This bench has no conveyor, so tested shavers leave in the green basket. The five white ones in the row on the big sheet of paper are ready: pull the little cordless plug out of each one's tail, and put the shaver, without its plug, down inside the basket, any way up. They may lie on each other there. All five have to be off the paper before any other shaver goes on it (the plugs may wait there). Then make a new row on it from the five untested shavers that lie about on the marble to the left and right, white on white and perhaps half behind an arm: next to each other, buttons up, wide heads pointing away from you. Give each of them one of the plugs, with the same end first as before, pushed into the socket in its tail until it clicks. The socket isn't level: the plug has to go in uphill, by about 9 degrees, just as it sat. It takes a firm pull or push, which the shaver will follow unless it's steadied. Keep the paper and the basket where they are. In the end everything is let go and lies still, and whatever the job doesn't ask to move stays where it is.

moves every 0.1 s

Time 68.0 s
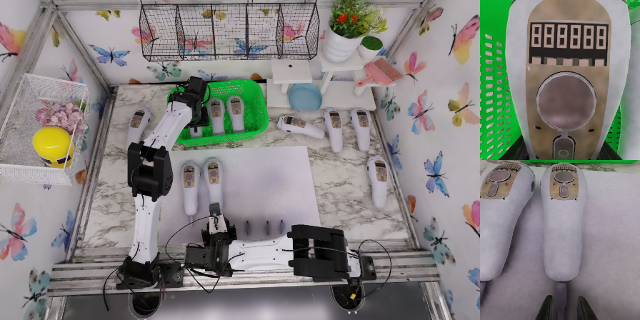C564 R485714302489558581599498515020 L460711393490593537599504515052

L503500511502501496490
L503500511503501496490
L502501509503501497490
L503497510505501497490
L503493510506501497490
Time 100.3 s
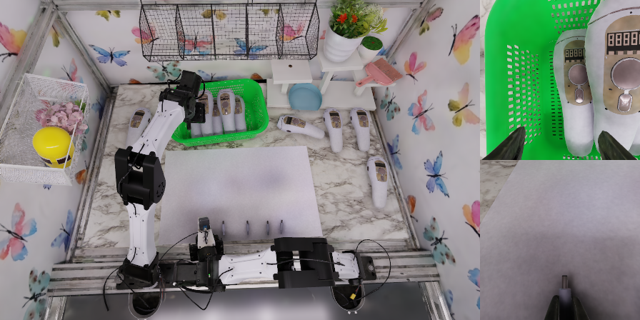C564 R472720293476558578597514520009 L455697390486589544599511509069

L466473491499507506500
L461471490498507507500
L467472490499506506500
L465471490498506506500
L464471491498507507500
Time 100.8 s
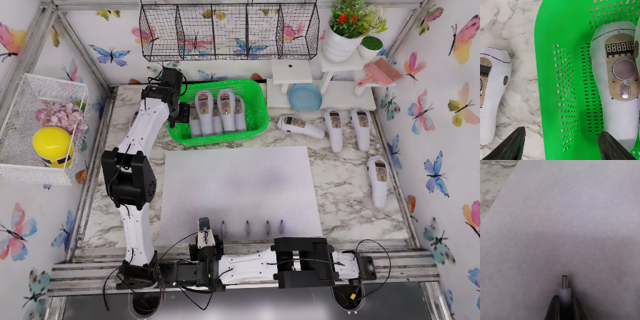C564 R472720293476558578597514520009 L441695388482590540598518503069

L460471491497508507500
L470470494499506505500
L468475496499506506500
L466482496498507507500
L470487496497507507500
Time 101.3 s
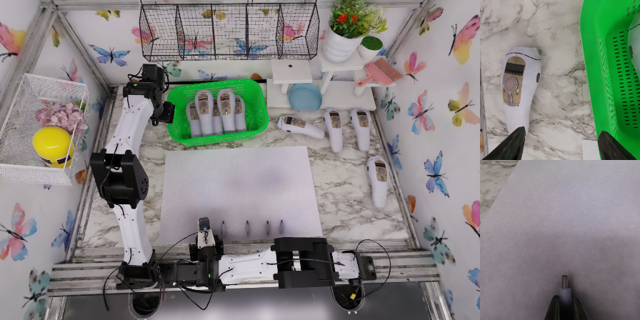C564 R472720293476558578597514520009 L429692387479591537597524497069

L467495499497506508500
L465504502496505509500
L465512503496505510500
L474511504497504509500
L479511505498504508500
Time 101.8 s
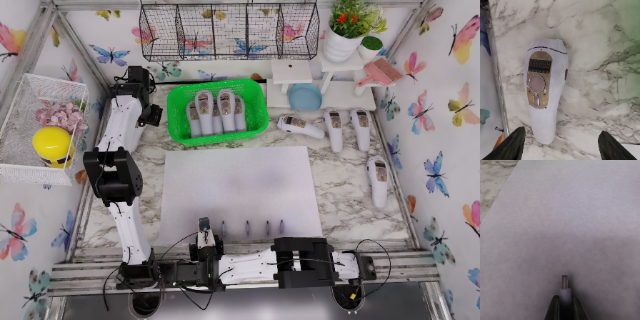C564 R472720293476558578597514520009 L415695387473591533595531491069

L482511504498503507500
L483514504497503507500
L485516503497502506500
L484514502497501506500
L486510501498501505500
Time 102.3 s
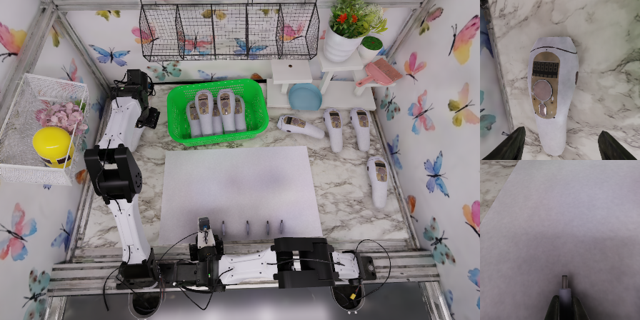C564 R472720293476558578597514520009 L411700388470590531593535487069

L488507501499501504500
L489506501499501504500
L490507501499501504500
L490508501498501504500
L491507500498500504500
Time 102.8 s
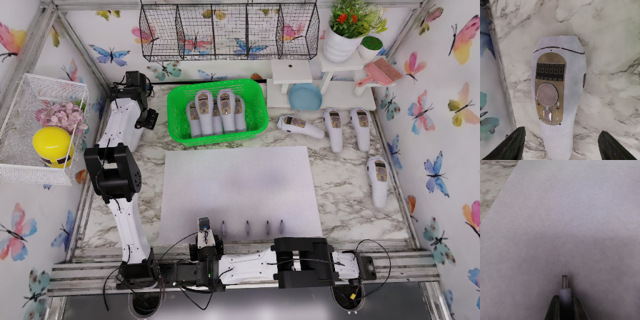C564 R472720293476558578597514520009 L409703389467590530591538486069

L493504499498500503500
L494501499
L495498500
L495498500
L495498499
L496498500
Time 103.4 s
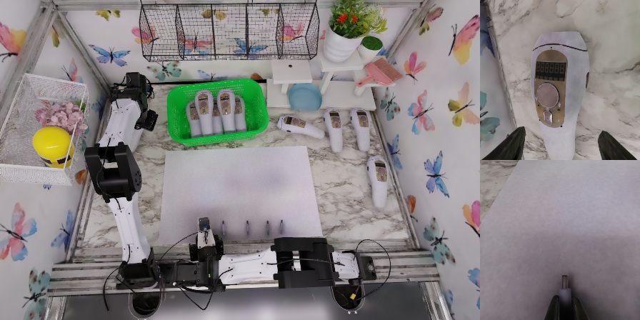C564 R472720293476558578597514520009 L408704389466589529591539485069

L497498500
L499498500
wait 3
L494509498
L488518496
L486522495
